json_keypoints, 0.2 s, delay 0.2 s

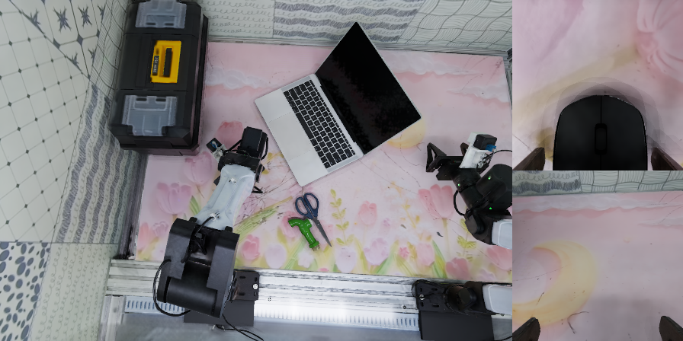R 390 -289 71, 90 8 -43, 6 -100 -6, 91. L 291 284 19, 16 19 -97, 73 -69 -2, 80. Camera 113 217 836, 24 2 -97, 6 -100 0
{"right": {"points": [282.3, -298.9, 122.2, 386.8, -233.6, 74.2, 393.8, -344.6, 67.7]}, "left": {"points": [271.9, 261.4, 135.5, 326.9, 249.5, 18.3, 254.2, 318.4, 20.0]}}

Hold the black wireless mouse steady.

{"right": {"points": [282.3, -298.9, 122.3, 387.0, -235.6, 74.1, 393.7, -342.7, 67.9]}, "left": {"points": [272.2, 261.7, 135.5, 326.0, 251.2, 18.3, 255.6, 317.8, 20.0]}}
